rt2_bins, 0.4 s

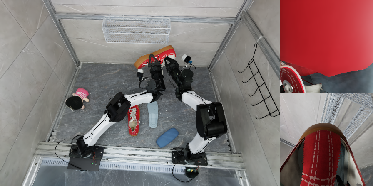R 480 -142 336, 83 51 23, 38 -22 -90, 23. L 487 -63 322, 88 29 37, -43 17 89, 86. Camera -174 -27 938, 56 3 -83, 6 -100 0

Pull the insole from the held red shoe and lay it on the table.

0 128 128 128 128 129 128 219 128 128 128 128 128 128 132
